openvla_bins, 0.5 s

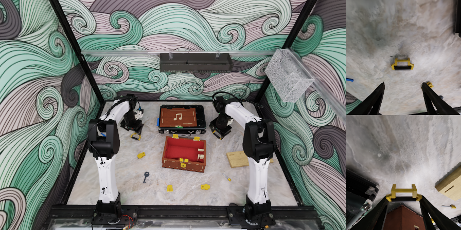R 263 112 964, 0 66 75, 64 58 -51, 62. L -229 96 969, 1 66 75, 93 28 -25, 74. Camera 871, 0 -65 -76

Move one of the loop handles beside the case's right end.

115 149 119 129 175 182 60 128 128 128 128 128 128 205
